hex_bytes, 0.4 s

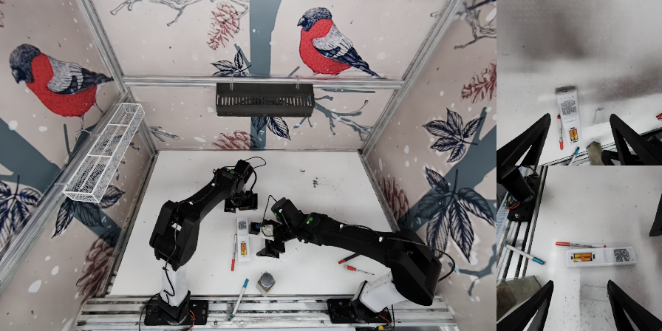R 54 787 297, -66 75 -2, 0 2 100, 73. L -1 791 438, 24 97 7, 97 -24 -1, 81. Camera 884, 1 76 64, 100 -2 0

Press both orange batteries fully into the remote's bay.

done
